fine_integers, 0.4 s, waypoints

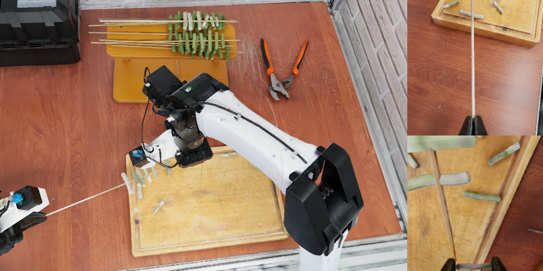R 291 -59 102, 0 0 -100, 94 34 0, 30. L 161 227 104, 27 -65 -71, -92 -38 0, 1. Camera -4 -5 872, 40 -11 -91, -5 -99 10
29070,-5947,10214,17980,25707,8,3044,16129,22655,10442,21360,-14271,8729,90

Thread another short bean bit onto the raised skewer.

28186,-5664,10910,17404,26204,-164,2736,16155,22648,10465,21357,-14270,8747,0
